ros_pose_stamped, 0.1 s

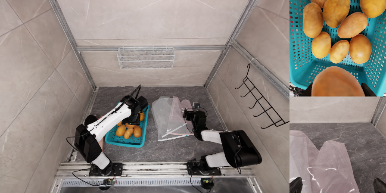R 374 -300 122, 94 -13 -32, -13 -99 4, 92. L 235 154 192, 15 19 -97, -3 -98 -19, 58. Camera -128 60 879, 65 0 -76, -1 -100 -1
right_pose: {position: {x: 0.3737, y: -0.3001, z: 0.1223}, orientation: {x: 0.811, y: -0.038, z: 0.581, w: 0.055}}
right_gripper: {position: 0.0924}
left_pose: {position: {x: 0.2346, y: 0.1541, z: 0.1925}, orientation: {x: -0.992, y: 0.022, z: -0.076, w: 0.096}}
left_gripper: {position: 0.0581}

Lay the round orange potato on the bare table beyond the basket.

right_pose: {position: {x: 0.3737, y: -0.3001, z: 0.1224}, orientation: {x: 0.811, y: -0.038, z: 0.581, w: 0.055}}
left_pose: {position: {x: 0.2756, y: 0.1602, z: 0.1973}, orientation: {x: -0.991, y: 0.036, z: -0.101, w: 0.086}}
left_gripper: {position: 0.0537}
